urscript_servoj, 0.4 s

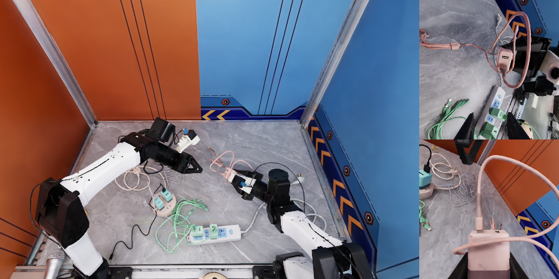R joints 9 67 21 25 -37 -48, 303 -152 166, 65 71 -26, 70 -43 57, 39. L joints -31 101 88 -46 42 -6, 304 -14 217, -1 -77 -64, -61 -50 62, 38. Camera -124 -61 875, 65 0 -76, 0 -100 0
servoj([0.1650, 1.1616, 0.3636, 0.4444, -0.6461, -0.8402]) # right
rq_move(148) # right
servoj([-0.5436, 1.7575, 1.5329, -0.7996, 0.7366, -0.1035]) # left
rq_move(153) # left

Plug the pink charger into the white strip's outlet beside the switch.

servoj([0.1554, 1.1726, 0.3978, 0.4014, -0.7325, -0.8908]) # right
rq_move(180) # right
servoj([-0.6166, 1.6906, 1.3800, -0.5324, 0.7433, -0.1523]) # left
rq_move(151) # left
